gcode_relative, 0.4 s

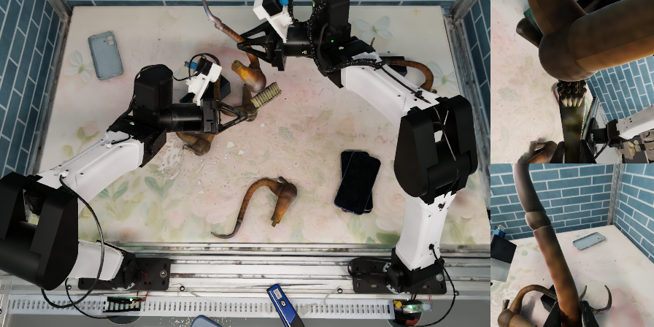R 457 39 228, 14 97 -20, 99 -16 -7, 17. L 309 46 181, 18 -94 -28, -39 -33 86, 14. Camera -30 22 843, 34 2 -94, 1 -100 -1

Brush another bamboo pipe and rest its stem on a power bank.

T1 G91 G1 X3.7 Y-4.4 Z-0.4 A0.0 B0.3 C-0.6 S0.0
T2 G91 G1 X-0.2 Y-0.4 Z-0.2 A0.0 B0.1 C-0.3 S0.0
